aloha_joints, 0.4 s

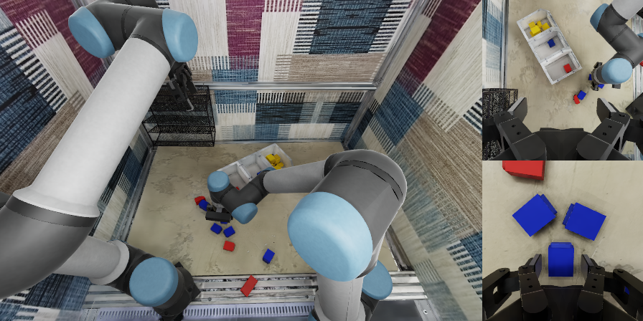R joints -192 -68 120 -142 -90 -129, 275 130 24, -1 0 -100, 15 99 0, 50. L joints -155 -96 75 -75 -105 67, 440 199 520, 0 -28 -96, -100 0 0, 85. Camera -106 57 884, 63 -1 -77, -2 -100 -1
[-2.700, -1.677, 1.311, -1.314, -1.831, 1.162, 1.00, -3.343, -1.194, 2.101, -2.473, -1.569, -2.250, 0.59]

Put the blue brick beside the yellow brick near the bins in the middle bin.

[-2.700, -1.677, 1.311, -1.314, -1.831, 1.162, 1.00, -3.343, -1.196, 2.105, -2.476, -1.570, -2.251, 0.08]
